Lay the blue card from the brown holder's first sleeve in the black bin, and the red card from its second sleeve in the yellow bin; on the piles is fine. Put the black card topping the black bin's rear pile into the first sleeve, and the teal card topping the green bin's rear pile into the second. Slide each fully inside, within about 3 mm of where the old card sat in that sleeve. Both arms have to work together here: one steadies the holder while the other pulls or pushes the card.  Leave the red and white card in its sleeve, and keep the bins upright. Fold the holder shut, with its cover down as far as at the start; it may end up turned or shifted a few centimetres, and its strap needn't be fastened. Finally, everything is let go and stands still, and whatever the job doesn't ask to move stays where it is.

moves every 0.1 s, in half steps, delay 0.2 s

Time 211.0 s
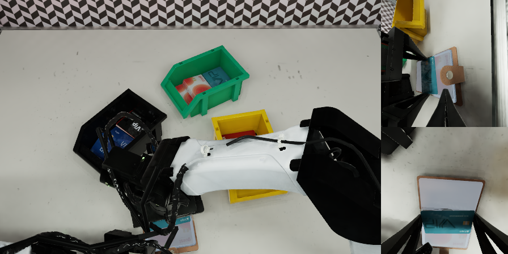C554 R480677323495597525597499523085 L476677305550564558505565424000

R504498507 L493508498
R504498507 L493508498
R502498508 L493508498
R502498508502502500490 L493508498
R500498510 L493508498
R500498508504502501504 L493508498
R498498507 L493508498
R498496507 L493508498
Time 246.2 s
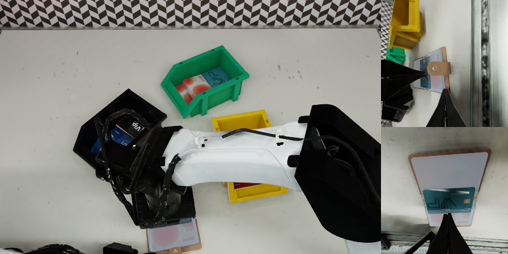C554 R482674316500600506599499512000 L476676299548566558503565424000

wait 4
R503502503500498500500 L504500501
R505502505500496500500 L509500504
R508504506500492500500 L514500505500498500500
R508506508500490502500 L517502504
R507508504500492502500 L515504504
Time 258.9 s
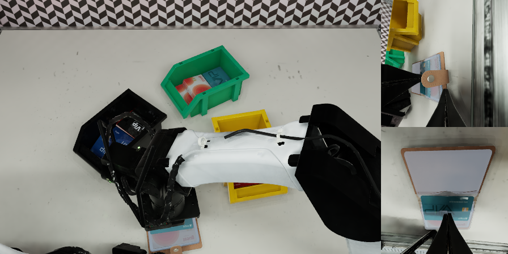C554 R483676316500600505598499517000 L479678300549564559505566425000

R498498500 L491510498
L489510498
L491510498
L491510498
L489510498
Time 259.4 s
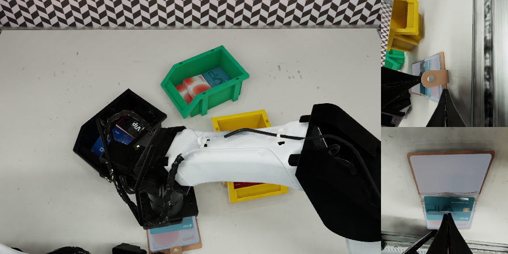C554 R482675316500600506598499517000 L479678300549564559505566425000

R500506500 L489510498
R498510500 L491510498
R494512501 L489510498
R492512502 L489510498
R492516502 L491510498
R492516502 L489510498
R494518501 L490510500
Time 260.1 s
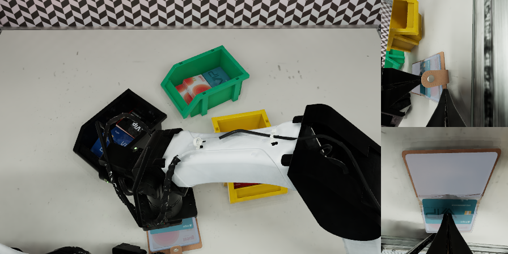C554 R482677317501600506598498517000 L479678300549564559505566425000

R496524501 L489510498
R498530500 L491510498
R498534500 L491510498
R500536498 L489510498
R500536498 L489510498
R500536500 L489510498
R500536500 L489510498
R500534498 L489510498
R500534498 L489510498
R500536500 L492510500
R500536500 L492510500
R500534498 L489510498
R504536491 L489510498
R508536484496500501500 L489510498
R515536478494502499500 L489510498
R521536474491502498500 L489510498
R523538468489502497500 L489510498
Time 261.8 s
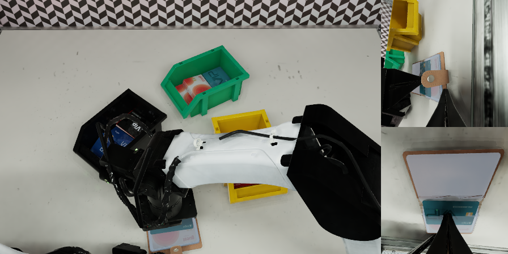C554 R482678317499600506598499517000 L479678300549564559505566425000

R524538461486502495500 L489510498
R525538457484502494500 L491510498
R526538453484500492500 L489510498
R528538446481500490500 L489510498
R531538439479500489500 L490510500
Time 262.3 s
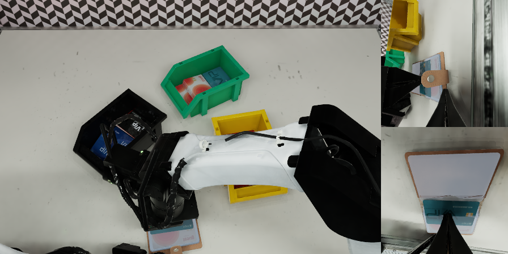C554 R482678317497600507598502517000 L479678300549564559505566425000

R532538435476500487500 L489510498
R534538430474500488500 L489510498
R534538428474500488500 L491510498
R535538424472500486500 L489510498
R536538421472498486500 L489510498
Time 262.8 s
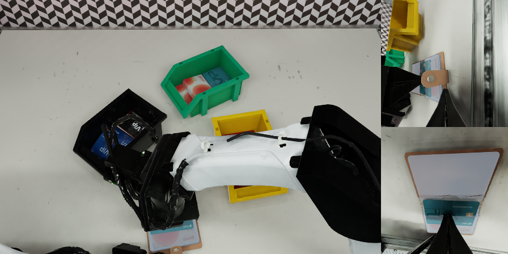C554 R482678316496600508599503516000 L479678300549564559505566425000

R537538423472498486500 L492510500
R537538423472498486500 L489510498
R536538429472498486500 L489510498
R535538432472498486500 L491510498
R535538432472498486500 L489510498
